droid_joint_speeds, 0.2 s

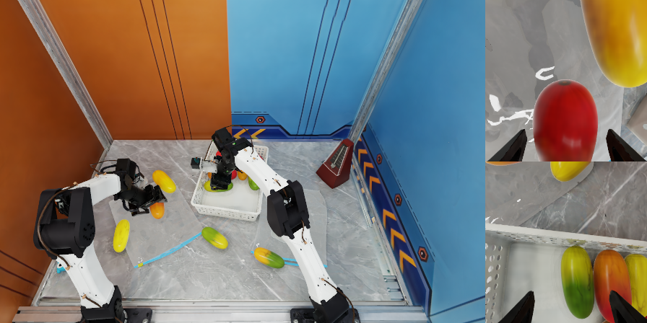R joints 32 143 137 -63 -17 -53, 452 41 104, 16 43 -89, 99 -5 15, 75. L joints 3 110 68 -38 21 -20, 379 268 33, 21 -36 -91, 32 -85 41, 82. Camera -136 -58 890, 65 -1 -76, 0 -100 1

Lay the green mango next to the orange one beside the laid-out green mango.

[0.00, 0.04, 0.04, -0.04, 0.01, -0.01, 0.20, 0.00, 0.00, 0.01, 0.00, 0.00, 0.00, 0.13]
